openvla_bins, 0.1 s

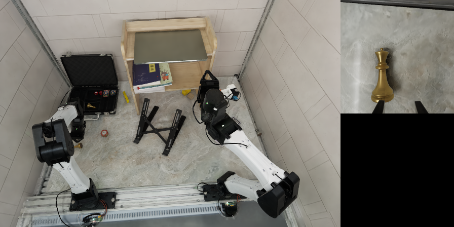R 145 -142 754, 6 -84 54, 2 -54 -84, 51. L -490 130 1003, -34 63 70, -14 -77 62, 30. Camera 956, 0 -56 -83

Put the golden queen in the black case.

128 128 128 128 128 128 141 127 131 127 129 129 126 82
